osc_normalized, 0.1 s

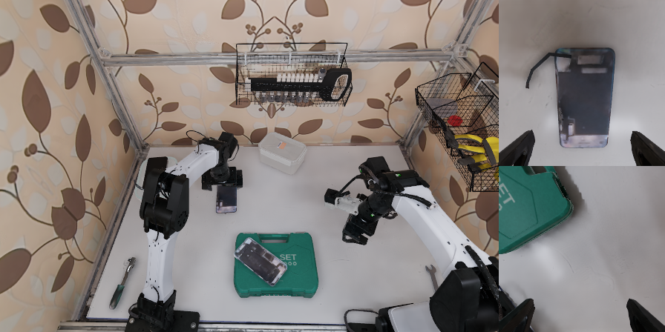R 247 -218 159, 10 22 -97, 90 -44 0, 91. L 439 184 67, 18 2 -98, 11 -99 0, 90. Camera -176 18 893, 66 7 -75, 7 -100 -4

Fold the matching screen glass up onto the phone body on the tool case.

[0.000, 0.000, 0.000, 0.000, 0.000, 0.000, -1.00, 0.002, 0.001, -0.030, 0.000, 0.009, -0.004, -1.00]
